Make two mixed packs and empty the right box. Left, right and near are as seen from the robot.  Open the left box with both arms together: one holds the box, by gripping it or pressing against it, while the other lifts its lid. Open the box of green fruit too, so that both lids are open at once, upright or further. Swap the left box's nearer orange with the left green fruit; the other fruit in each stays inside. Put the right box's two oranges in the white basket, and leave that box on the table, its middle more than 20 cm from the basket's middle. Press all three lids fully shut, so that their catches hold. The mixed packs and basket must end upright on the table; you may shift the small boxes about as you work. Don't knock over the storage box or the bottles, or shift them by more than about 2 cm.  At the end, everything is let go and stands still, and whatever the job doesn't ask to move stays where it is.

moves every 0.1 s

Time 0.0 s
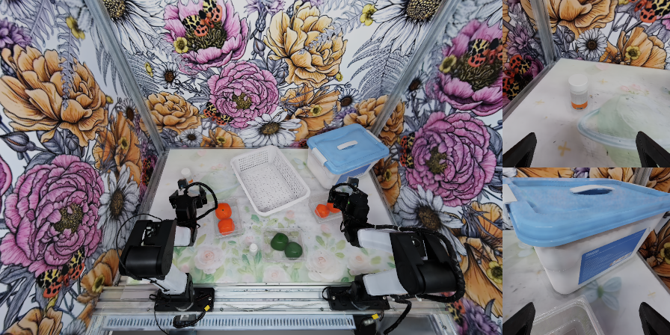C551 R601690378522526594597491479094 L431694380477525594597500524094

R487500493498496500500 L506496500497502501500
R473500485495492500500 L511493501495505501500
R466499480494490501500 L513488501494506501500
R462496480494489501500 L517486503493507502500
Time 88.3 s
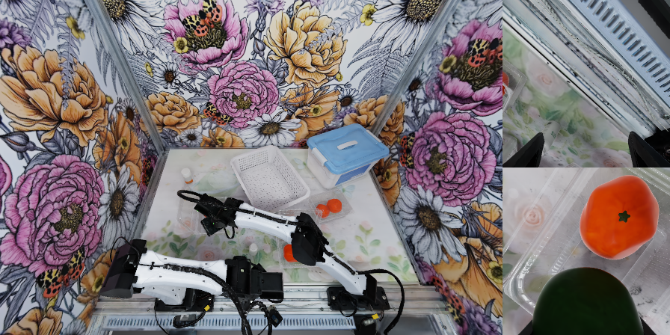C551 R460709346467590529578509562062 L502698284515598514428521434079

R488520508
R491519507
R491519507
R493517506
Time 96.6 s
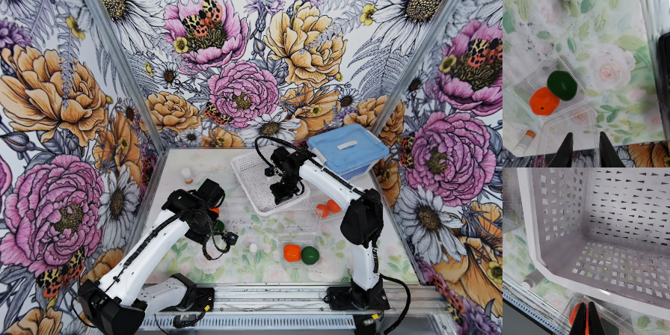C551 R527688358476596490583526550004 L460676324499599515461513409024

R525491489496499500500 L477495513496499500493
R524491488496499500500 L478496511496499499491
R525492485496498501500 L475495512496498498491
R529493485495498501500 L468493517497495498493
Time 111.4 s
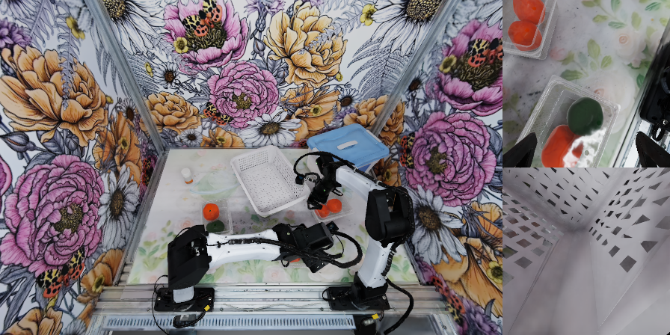C551 R570709373483598508548502588094 L555689314552581526546499411093

R508503484501493500500 L500519488492503501500
R507499473501486501500 L499515487492503499500
R506495466501481501500 L498513485492503498500
R504493463501478501500 L497509484493503497500
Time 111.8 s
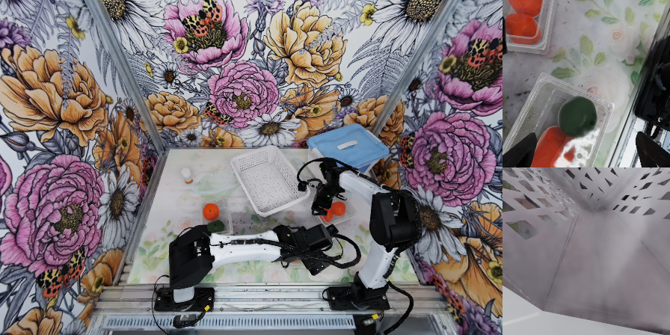C551 R572710367483598506538501592094 L556692312554582521543495410093

R503495463500476502500 L498504483493503496500
R505497461498476499500 L499500483493503495500
R507498460497475496500 L500497482493503494500
R511499459497475494500 L499495481494503494500
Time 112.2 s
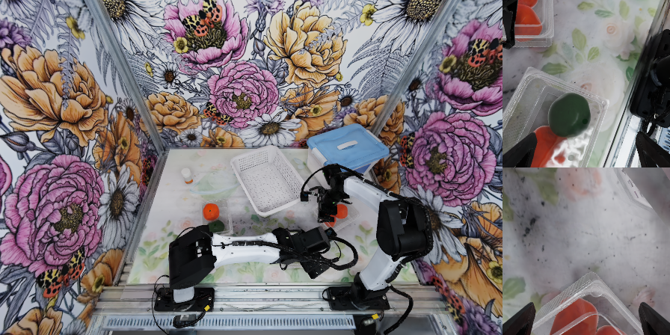C551 R574710359484599503517500599094 L556695310555582517542490410093

R514499458497474492500 L499494481494503494500
R517500458497474490500 L499493482495503493500
R518500459498474489500 L499493483495503493500
R521501462499475489500 L499494484495503494500
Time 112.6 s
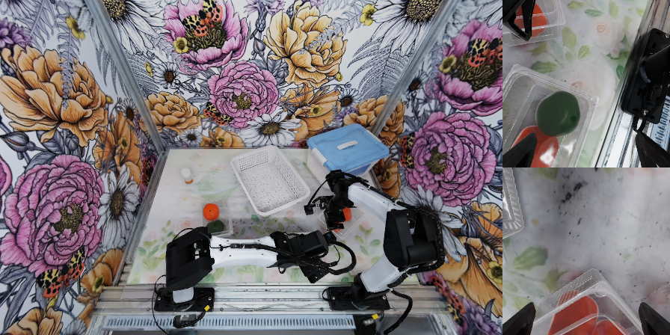C551 R579709350492600501495499600094 L556696306559580514539487409093

R522501464500474488500 L500494485494503495500
R523501466500474488500 L500498486494503496500
R525501467500474488500 L499503487494503497500
R527501469501474488500 L500502488495503497500
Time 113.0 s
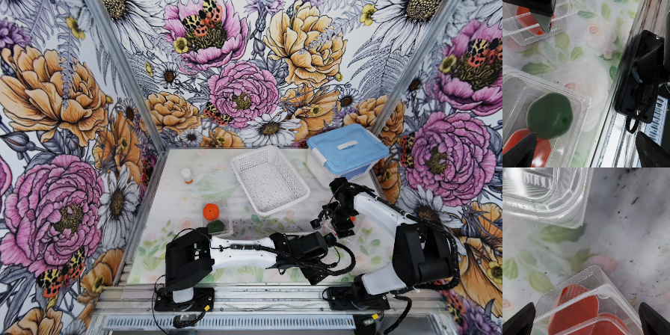C551 R585709342502600503471498596094 L557696304561578510537483409093

R528501471501474488500 L501498488495503497500
R516497478501481492500 L503496489496503497500
R505494486500488495500 L504496490496503497500
R498486489499493497500 L503497492496503497500
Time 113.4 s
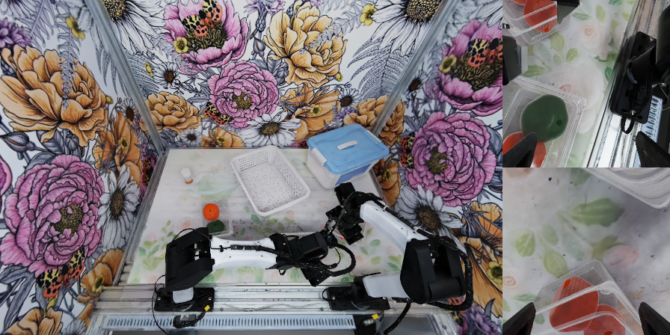C551 R590708338508599507456498590094 L558695303563577509535481408093

R497481488498496498500 L503497493496502498500
R497476488498497498500 L502498494497502498500
R498477489498498498500 L502499495497502499500
R499482486497499498500 L502499495497502499500
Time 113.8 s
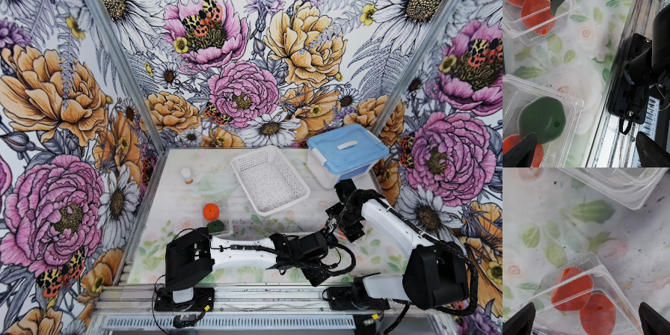C551 R588702338509599508454497588094 L559695303564577508535480408093

R500486487495502498500 L502499496497502499500
R500488488494504498500 L503500496497502499500
R499489491494506498500 L503500496497502499500
R499492491493507498500 L504500496497502499500
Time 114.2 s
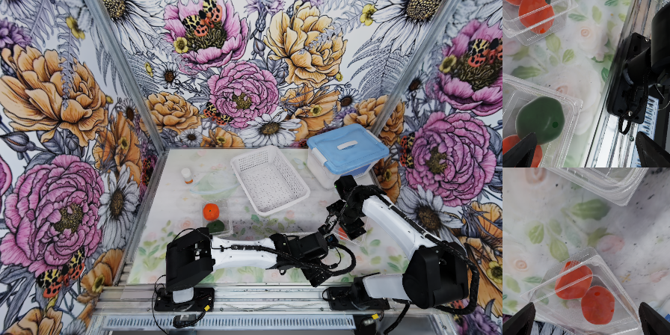C551 R588697338509599507457498590094 L559695303564577507534480408093

R500493490492508498500 L504499497497502499500
R500494489493507498500 L504498497497502499500
R500496489494505498500 L503498497497502499500
R501498488495502498500 L502499497
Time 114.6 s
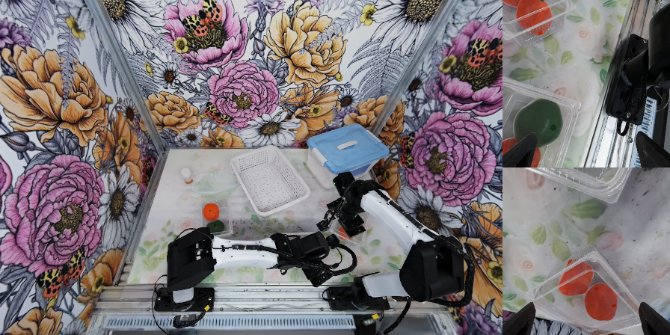C551 R588696339510599503463501593094 L560695302564576506534479408093

R501500488495501499500 L501500497
R501500489496500499500 L501500498
R500500490496500499500
R500500491497500499500
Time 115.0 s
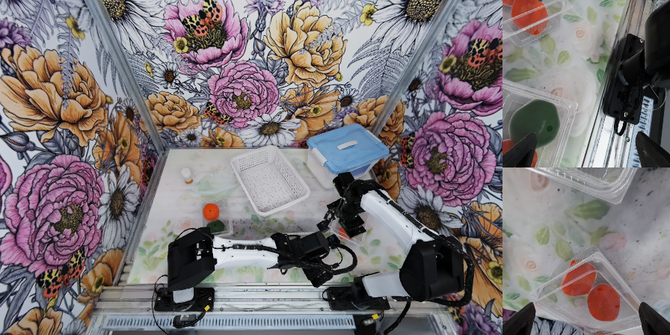C551 R588696337510599501463503593094 L560695302565576504532477408093

R500500492497500499500
R500500494
R500500496
R500500498
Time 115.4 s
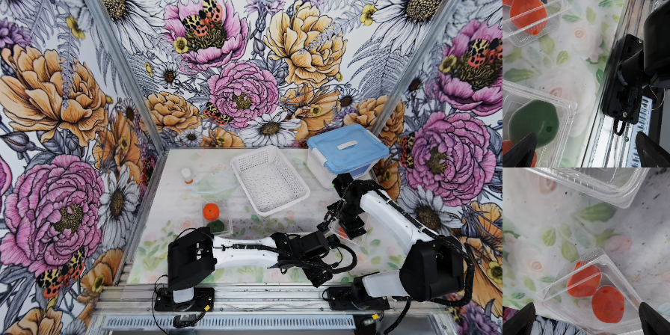C551 R588696336511599499463505593094 L560695302565576503532477408093

hold
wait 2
R502494500499507500500 L501501502
R504488500497514501500 L502501503
R507484501496519502500 L504502505501500501500
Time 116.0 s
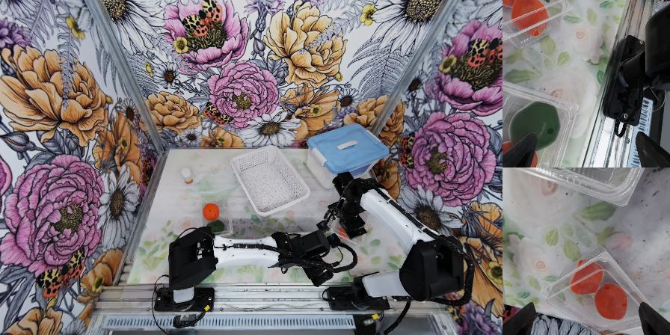C551 R588693336511599498469506595094 L561695302565576503532477408093

R509486500495523503500 L504502506
R512492496494525505500 L505502507501501502500
R512495494494525506500 L504502508
R512497496495526507500 L505502508500501503500
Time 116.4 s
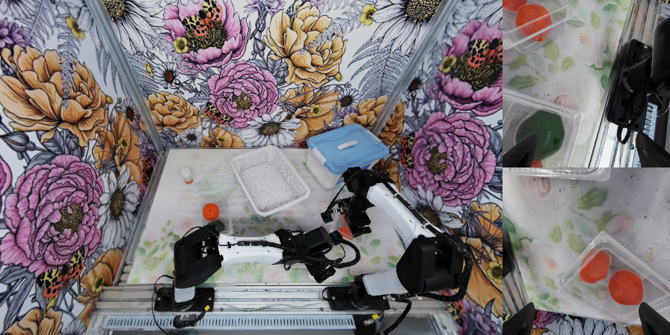C551 R593690336508599492493509599094 L563695305564577504533478408093

R512497498496526507500 L504502508500501503500
R512499500496526507500 L504502508501500503500
R511500501497526507500 L503503508501500503500
R511500502497526507500 L504503509501500503500
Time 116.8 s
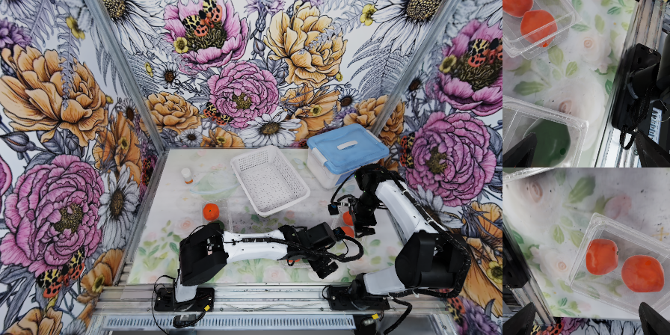C551 R598690335500599488519512598094 L566695308563578505533478408093

R510500504498526507500 L505503511501500503500
R510500506498526507500 L505503512501499503500
R509500507499527506500 L504502512502499503500
R508500508499527505500 L504502511502499503500
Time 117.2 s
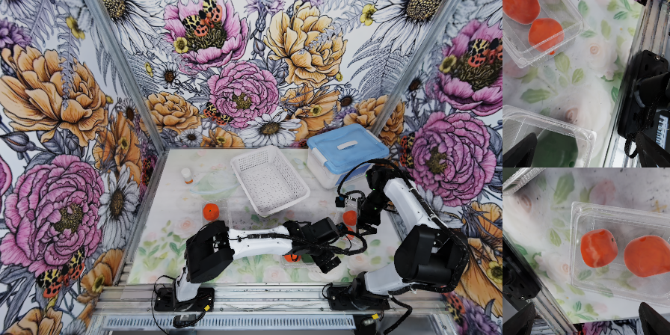C551 R603690336494599487543514589094 L568695312562578506535480408093

R508500510499527505500 L504501512502499503500
R507499512499527504500 L505501513502498503500
R507498513500528504500 L504502514503498503500
R506497513500528503500 L504502513503498503500
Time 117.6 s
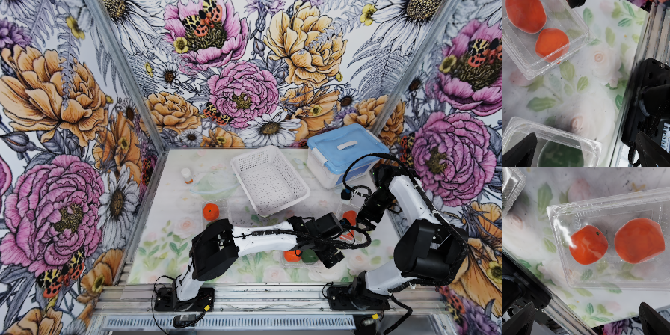C551 R606690338489599489564516575094 L571694316561579507536481409093

R506497514500528503500 L504502514503497503500
R505497515500528503500 L505501514503497503500
R505497515500529502500 L504500515504496503500
R504496516500529502500 L504500514504496502500
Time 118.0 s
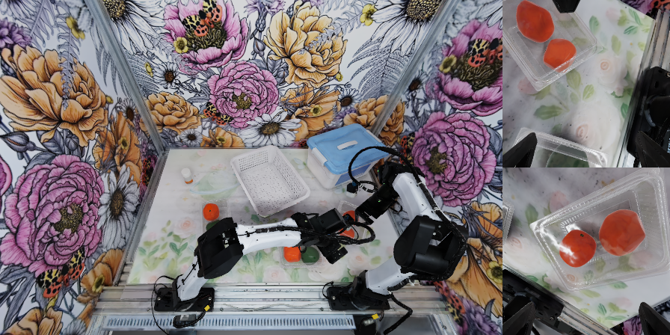C551 R608689342487599492582515555094 L574693320561579510538483409093

R504495517500529501500 L504500514504496502500
R504495517500529501500 L504500514504496502500
R505495516500529501500 L504499515504496502500
R505495515499529501500 L504499514504496502500
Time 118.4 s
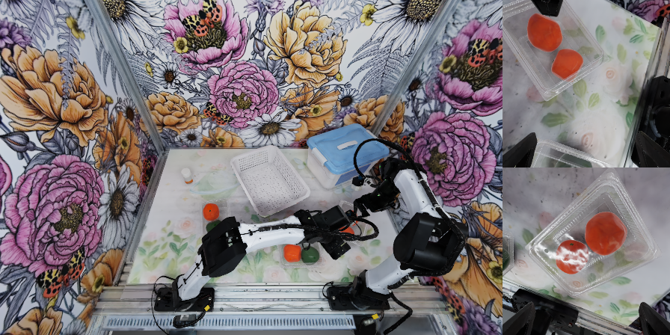C551 R609687346487599495594514532094 L577691323561578514540485410093

R505495515499529501500 L504499513504495501500
R505496515499529501500 L504500513504495501500
R506496514499529501500 L504501512504495501500
R507497513499529501500 L505500513504495501500
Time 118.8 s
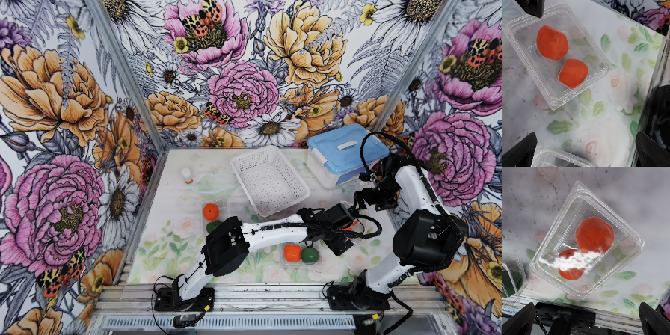C551 R611685349488599496599513506094 L579690326561577518542487410093

R507498513498529501500 L505500513504495501500
R508499512498529501500 L505501512504495501500
R508500511497529501500 L504502511504495502500
R509501510497529501500 L504504511504496502500
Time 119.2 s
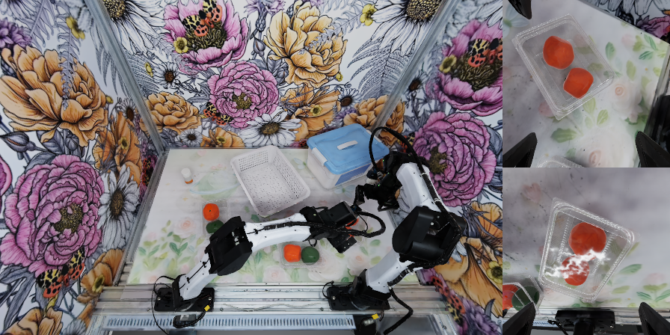C551 R612684351488599497597512480094 L582689329561576522544490411093

R510501509497529502500 L504505510504496502500
R511503509496528502500 L504507510504496503500
R511504508496528502500 L504508510504497503500
R510506508495528502500 L504510510504497504500
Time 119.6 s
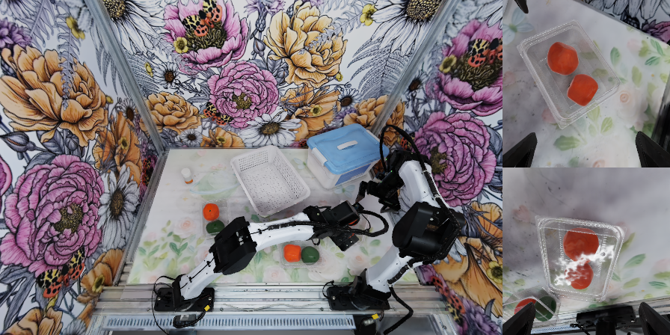C551 R615685353486599495588510454094 L584690331560576525546493412093

R509507507495527502500 L503512509504498506500
R509508508494527502500 L503515509504499507500
R509510508494527503500 L503519509504500508500
R508511509493527503500 L499531507503500508500
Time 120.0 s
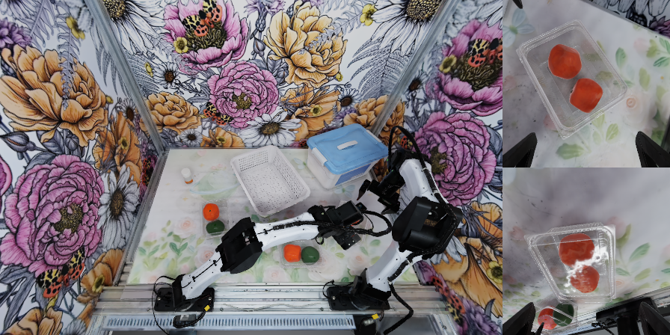C551 R617687354484598492574506433094 L587693334557577527546496411093

R507511508493525502500 L496539505502499507500
R505509508495521502500 L494539503502499505500
R503510510494521501500 L496527503502499503500
R502511512493523501500 L499513504503499501500
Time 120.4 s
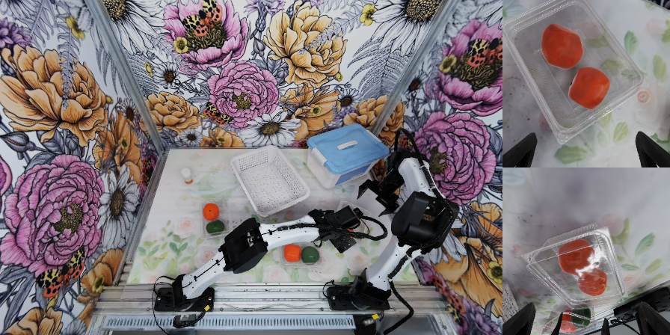C551 R618690355481598489561502421094 L586702334554580526546498411093

R502515512495518501500 L501503505503498500500
R500517509497512501500 L500502504503498500500
R500516507499507501500 L499503504
R500516506500504501500 L500503503
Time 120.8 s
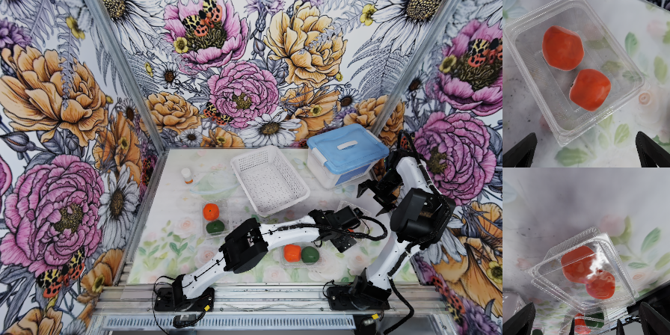C551 R618693357480597487548498413094 L586702334554580527546499411093

R501518506 L499503503
R501518506 L499503503
R501518507 L499503502
R501517506 L499504501
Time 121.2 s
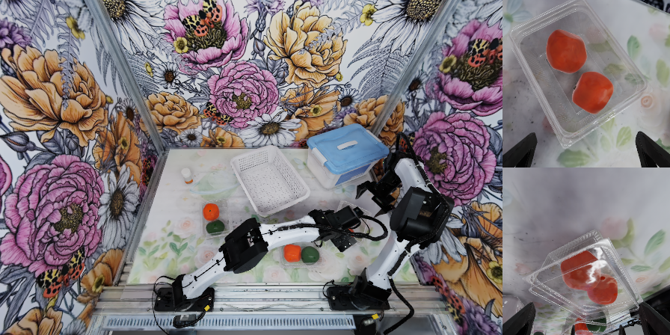C551 R618696357479597487547498412094 L587701335554579529547500412093

R501515506 L498505499
R500512505 L498505499
R500510505 L499504498
R500509504 L500502498
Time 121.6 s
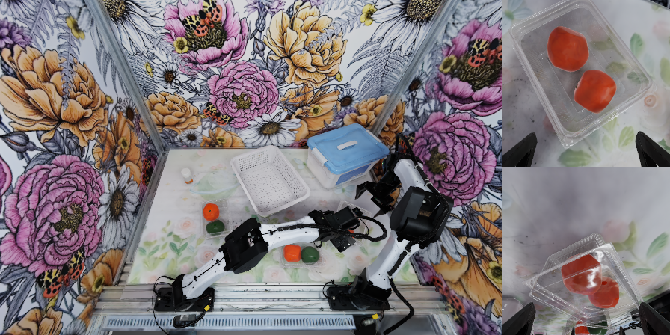C551 R618697358479597487547498412094 L586702335553579530547501412093

R500509504
R500509503
R500508503
R500505502
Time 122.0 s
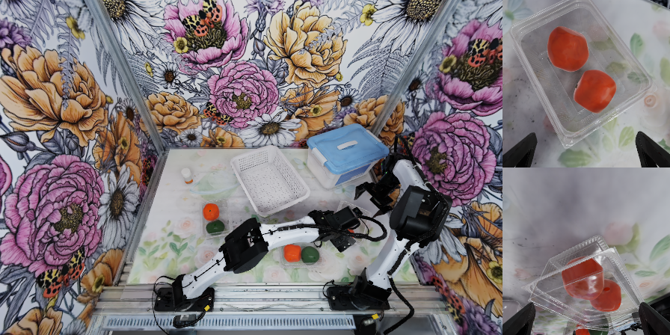C551 R618699358479597487547498412094 L586702335553579530547501412093

R500502502
hold
hold
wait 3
R503497496501506499500 L499501504499507500500
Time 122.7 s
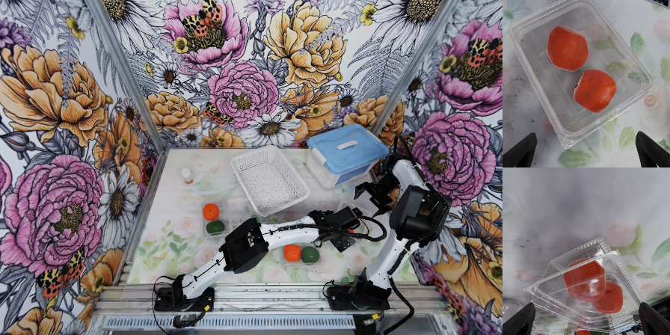C551 R618700359478597487547499411094 L586703335553579530547501412093

R506495493503513499500 L498502509499514500500
R508495491503518499500 L498501512499519499500
R511491492505521498500 L498499517500522499500
R510497497504516498500 L500512511500517498500
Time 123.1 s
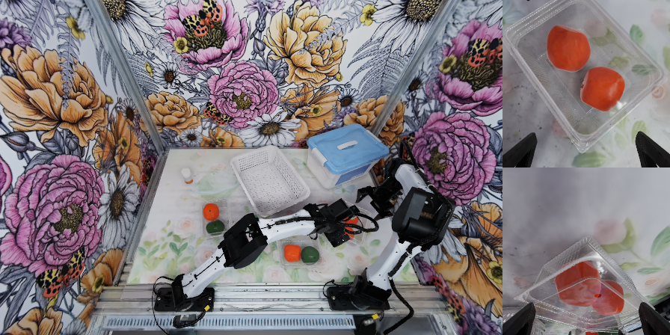C551 R619701355476596488535497406094 L585704339556580522536501407093

R506507500503510499500 L502525502500512498500
R503510503502505499500 L504525495499508498500
R501510503502502499500 L506524494499506498500
R500508504503502499500 L509517497500504497500
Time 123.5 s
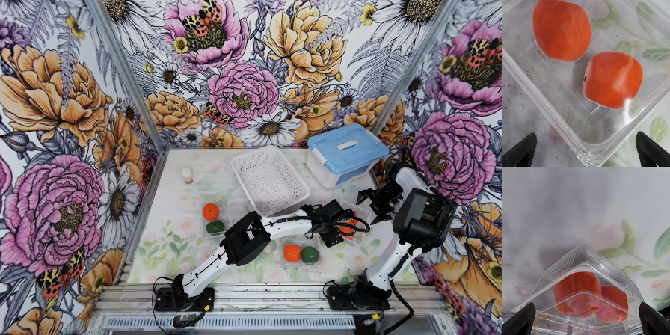C551 R619705354476597491527497404094 L583713341556581518529501404093

R496507502 L513505499500503497500
R494504501 L517498500500503497500
R493501500502500499500 L520493502500503497500
R491500498 L520488502500502497500
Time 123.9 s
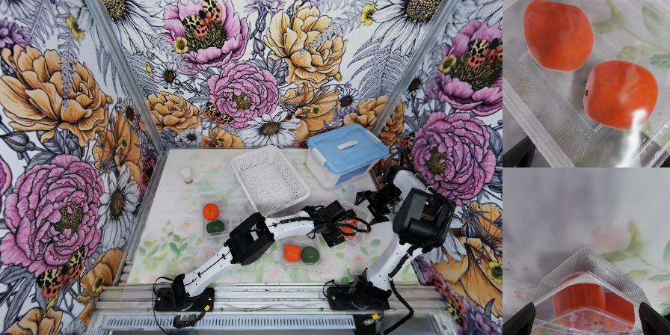C551 R618707355475597493526499403094 L587716342557580518528501404093

R490499492498499500495 L513488502501501497489
R489499487495500502495 L508489506502500497489
R491499487494500502495 L507487507502499496481
R491499486494500502500 L507486508502499496487
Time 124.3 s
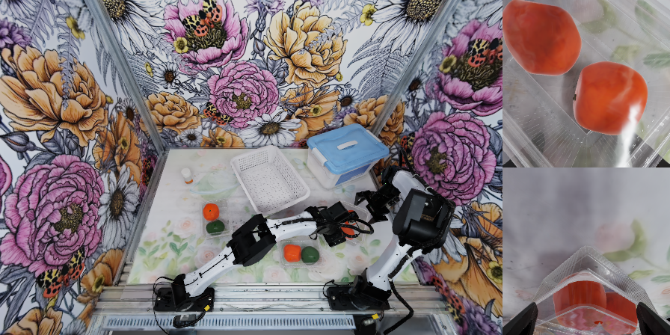C551 R618707355476597494526500403089 L588717340555582516527501404075

R491499486494499502500 L508485509502499495492
R491499486494499502500 L511483509503499493500
R491500486494499502500 L511483509503499493500
R491500486494499503500 L511483509503499493500
R491499486496500503500 L511483509503499493500
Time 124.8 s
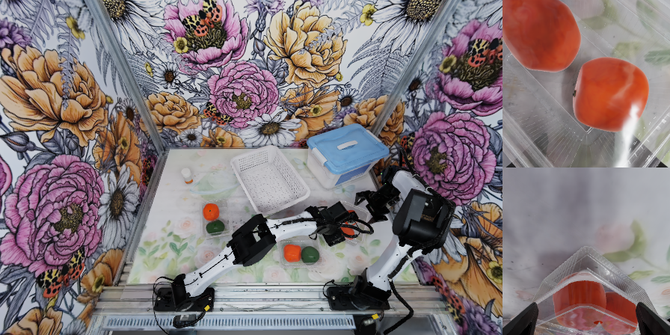C551 R618707355477597494526500403089 L588717340555582516527501404072

R491499486497500504500 L510484509503499493500
R491499486501500505500 L510484509503499493494
R491498486504499507500 L511483509503499493494
R490497487508499509500 L510483509503499493494
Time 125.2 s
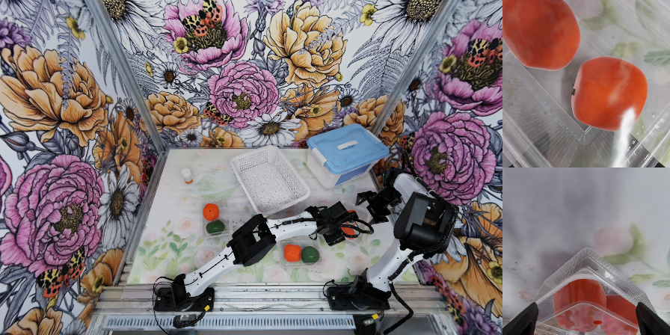C551 R619707355479598501524506403089 L588717340555582515526500403068

R487497487510498511500 L510484509503499494500
R485497488511497512500 L508486509503499494500
R483497490512495513500 L506488510503498495500
R481498490510494513500 L506490510503498495500
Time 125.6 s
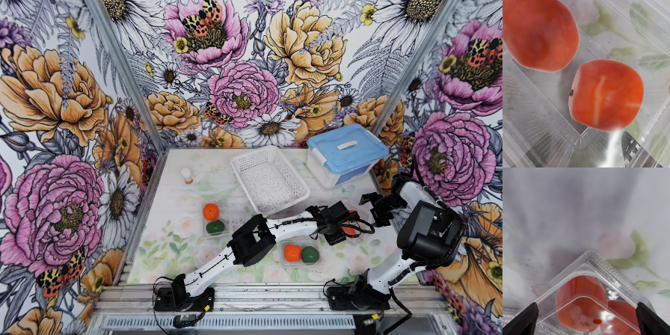C551 R620706354477596515521520404089 L589716340556581515525500403066

R480499490509494513500 L506489510503498495500
R479501490505493511500 L506490510503498495500
R479502491502493511500 L506490510503498495500
R478503491499492510500 L506490510503498495500
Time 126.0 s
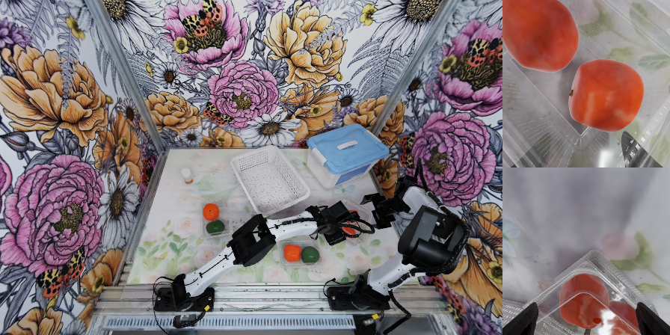C551 R621705354476595522520527406089 L589716340556581515525500403066

R478503491499492510500 L506490510503498495500
R485498497501492509500 L504484507502499495500
R491494503503492507500 L503480504502499494500
R495491507505492506500 L502477502502500494500
R495492506504493505500 L502477501502500494500
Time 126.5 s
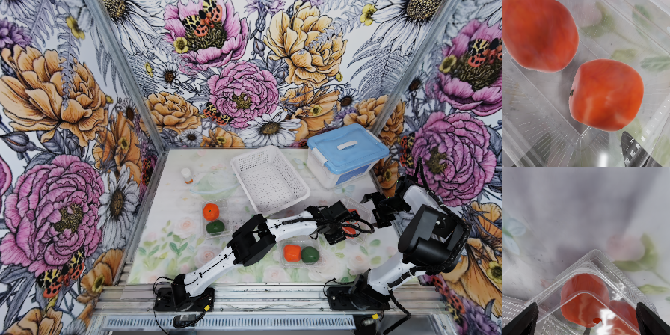C551 R621705355475594524522529407088 L589716341557581515526500403066

R499490503503494505504 L496477498501501495500
R502489502501495505500 L491477495501501496500
R503490501501496505500 L490477494501501497500
R504490503500497503500 L488479494500501499505
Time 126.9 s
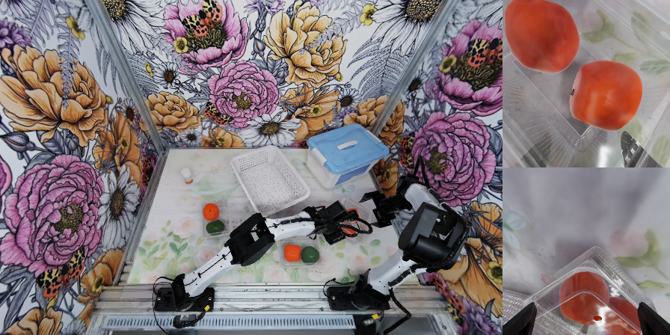C551 R620704355470593522523529407092 L589715341560578517526501404066

R506490503499498500500 L487483493499501500505
R506490503497498499500 L483489492
R507490503496498498500 L479494490497501504500
R510490503495498497500 L477497490497501506500
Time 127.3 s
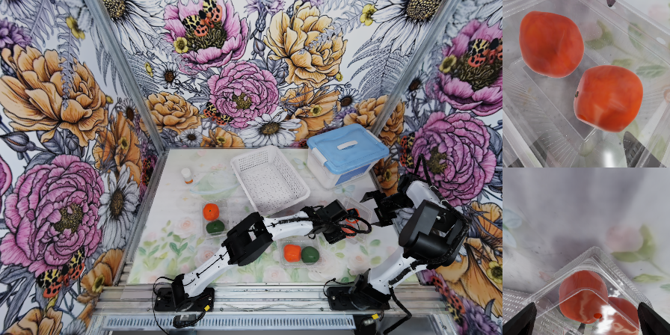C551 R620702355468593516523524406092 L589712341563576518527501404070

R510491504497498496500 L478498489497501506500
R509492505499498496500 L480500488497501506500
R509493506502499496500 L481501487496502507500
R511493509504499496500 L482503486496502507500
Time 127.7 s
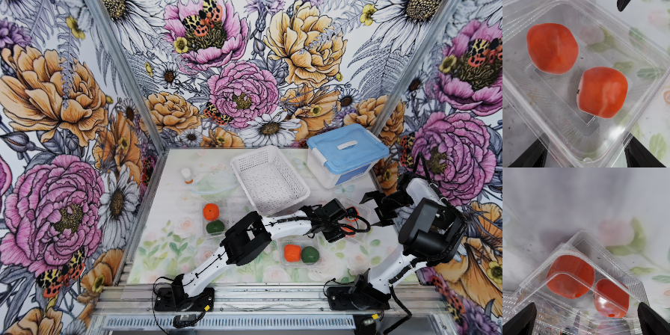C551 R620702353467594511524519405092 L588710342564574519527502404070

R512493511505499496500 L481505486495502508500
R512494512505499496500 L481505486496502508500
R511495510504499496500 L483505487496502508500
R507497507503499497500 L485507488496501508500
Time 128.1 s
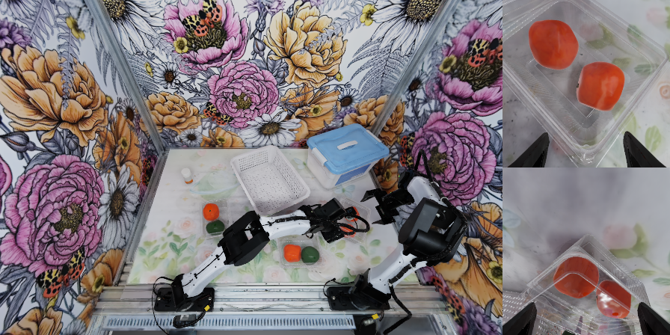C551 R621701355469594512525521405092 L586709341563576519527501404070

R505499504502500498500 L489509490496501507500
R503500504 L491511491497501506500
R502500503 L495509493498501504500
R502500502 L498506495
